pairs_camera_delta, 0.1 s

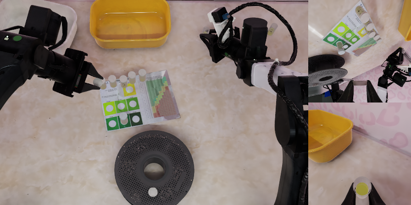R 157 -203 979, -57 -48 67, 78 -57 27, 20. L -140 -50 786, 59 21 78, 32 -95 2, 22. Camera 877, 2 -38 -92

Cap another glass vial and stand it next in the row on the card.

R: position x=-31 y=+29 z=-36 rotation rx=+1.1 ry=-3.4 rz=-8.3 grip=-20 | L: position x=+0 y=+0 z=+0 grip=-22
